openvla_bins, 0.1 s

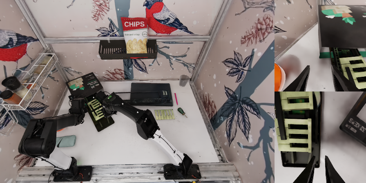R -194 156 941, -18 42 89, 83 -43 37, 22. L -426 118 943, -45 -13 88, 83 -42 36, 50. Camera 874, 0 -65 -76

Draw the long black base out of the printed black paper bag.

128 128 128 128 128 128 59 128 128 128 128 128 128 144
